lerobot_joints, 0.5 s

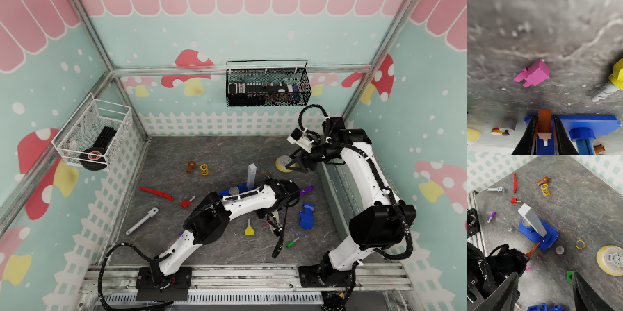R joints 1 96 100 -76 -44 -48, 346 -178 273, 21 70 -69, 86 -46 -21, 59. L joints -63 134 115 -70 -14 95, 248 -84 48, 24 10 -97, -39 92 -1, 14. Camera -115 47 883, 63 -1 -78, -1 -100 0
{"right_j1.pos": 1.3, "right_j2.pos": 96.0, "right_j3.pos": 99.7, "right_j4.pos": -75.9, "right_j5.pos": -44.3, "right_j6.pos": -48.1, "right_grip.pos": 64, "left_j1.pos": -63.3, "left_j2.pos": 134.3, "left_j3.pos": 115.5, "left_j4.pos": -70.4, "left_j5.pos": -14.4, "left_j6.pos": 94.9, "left_grip.pos": 15}

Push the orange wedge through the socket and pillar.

{"right_j1.pos": 4.0, "right_j2.pos": 102.5, "right_j3.pos": 90.5, "right_j4.pos": -62.5, "right_j5.pos": -43.1, "right_j6.pos": -49.1, "right_grip.pos": 65, "left_j1.pos": -63.3, "left_j2.pos": 134.3, "left_j3.pos": 115.5, "left_j4.pos": -70.4, "left_j5.pos": -14.4, "left_j6.pos": 94.9, "left_grip.pos": 0}
